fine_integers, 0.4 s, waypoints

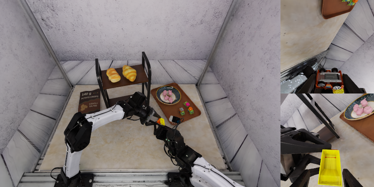R 250 -169 174, 89 32 -34, 4 -78 -62, 54. L 287 -157 170, -12 -83 -54, 46 -53 71, 42. Camera -130 -59 886, 66 0 -75, -1 -100 -1
24992,-16860,17372,-21444,4066,-13212,5422,28672,-15678,16974,21227,4532,-4107,4228

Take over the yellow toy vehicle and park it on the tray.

25003,-17062,16961,-21739,4178,-13179,5442,30496,-14799,16403,21373,5036,-3366,3175
